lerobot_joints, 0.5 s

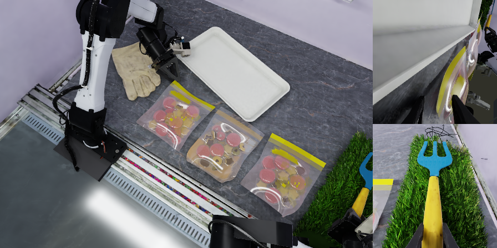R joints -67 43 14 -26 -48 -48, 183 -419 72, 83 -7 -55, -8 -100 0, 24. L joints 8 133 85 -77 51 43, 316 212 24, -25 -83 -50, -15 -48 86, 35. Camera -89 -78 712, 37 22 -90, 53 -85 1
{"right_j1.pos": -67.3, "right_j2.pos": 43.2, "right_j3.pos": 13.7, "right_j4.pos": -26.0, "right_j5.pos": -48.1, "right_j6.pos": -48.1, "right_grip.pos": 26, "left_j1.pos": 7.8, "left_j2.pos": 132.7, "left_j3.pos": 84.6, "left_j4.pos": -77.2, "left_j5.pos": 51.5, "left_j6.pos": 42.7, "left_grip.pos": 39}

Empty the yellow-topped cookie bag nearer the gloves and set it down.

{"right_j1.pos": -67.1, "right_j2.pos": 43.6, "right_j3.pos": 11.7, "right_j4.pos": -24.7, "right_j5.pos": -48.1, "right_j6.pos": -48.7, "right_grip.pos": 50, "left_j1.pos": 7.0, "left_j2.pos": 131.3, "left_j3.pos": 83.2, "left_j4.pos": -73.4, "left_j5.pos": 51.7, "left_j6.pos": 41.9, "left_grip.pos": 0}
